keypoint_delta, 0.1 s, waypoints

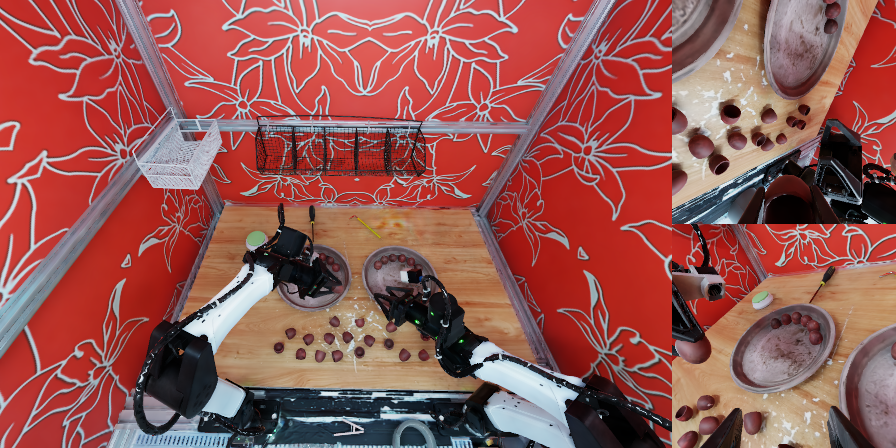R 140 702 362, -69 25 67, 71 41 57, 52. L 0 679 372, 77 64 7, 59 -74 31, 29. Camera 861, 0 75 66, 100 -1 0

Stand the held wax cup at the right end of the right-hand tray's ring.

R490490512477457455454470481 L517510518522445478547445476
